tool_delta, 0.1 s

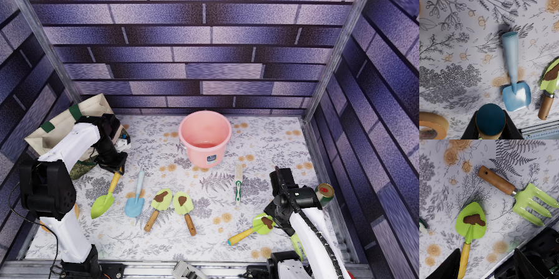R 234 757 284, 15 97 18, 66 3 -75, 60. L -351 769 475, 6 99 -9, 97 -8 -25, 24. Camera 881, 0 77 64, 100 0 0

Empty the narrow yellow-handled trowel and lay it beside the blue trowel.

R500500500500500500501 L482473530506487485476
